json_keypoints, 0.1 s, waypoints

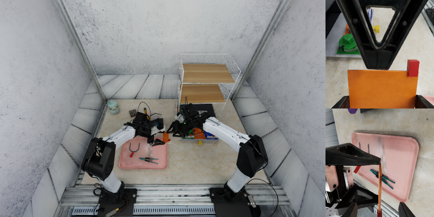R 294 4 175, 4 69 -72, -3 -72 -69, 50. L 290 57 134, -1 -86 -51, -100 -1 3, 75. Camera -135 56 890, 66 0 -75, -1 -100 0
{"right": {"points": [289.3, -78.3, 262.2, 294.9, 29.7, 199.5, 293.0, -20.8, 151.2]}, "left": {"points": [290.4, 160.5, 195.7, 242.0, 57.0, 135.5, 337.2, 57.8, 133.0]}}

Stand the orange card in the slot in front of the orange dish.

{"right": {"points": [291.2, -73.4, 255.9, 293.7, 33.6, 191.3, 292.7, -17.7, 144.1]}, "left": {"points": [289.8, 159.6, 195.9, 244.0, 56.4, 135.6, 333.1, 56.6, 133.4]}}
